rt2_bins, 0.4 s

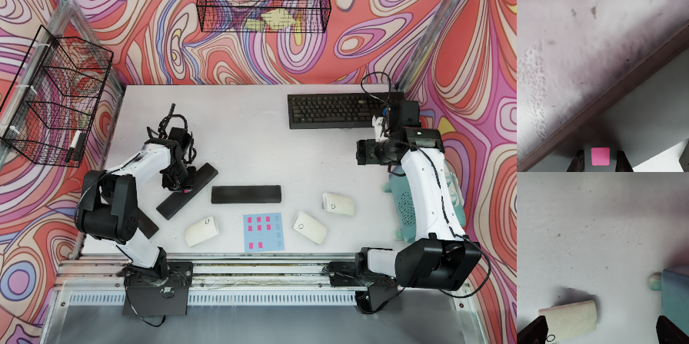R 293 -321 208, 40 0 -92, 0 -100 0, 80. L 269 250 42, 0 0 -100, 9 -100 0, 22. Camera -142 -2 945, 46 1 -89, 0 -100 -1

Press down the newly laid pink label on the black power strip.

0 128 128 128 128 128 128 34 128 128 132 128 128 128 198
